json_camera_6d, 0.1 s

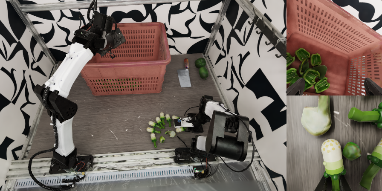R 240 183 870, -31 53 79, -8 -84 54, 20. L -148 -261 783, 9 -30 95, 86 -46 -23, 92. Camera 841, -2 -57 -82
{"right": {"position": [0.240, 0.183, 0.870], "rotation": [-0.947, -0.104, -0.303, -0.079, -0.841, 0.535], "gripper": 0.020}, "left": {"position": [-0.148, -0.261, 0.783], "rotation": [-0.507, -0.835, -0.214, 0.857, -0.462, -0.229], "gripper": 0.092}}

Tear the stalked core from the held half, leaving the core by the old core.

{"right": {"position": [0.235, 0.188, 0.865], "rotation": [-0.941, -0.125, -0.314, -0.078, -0.823, 0.563], "gripper": 0.019}, "left": {"position": [-0.148, -0.257, 0.786], "rotation": [-0.501, -0.842, -0.202, 0.861, -0.461, -0.213], "gripper": 0.094}}
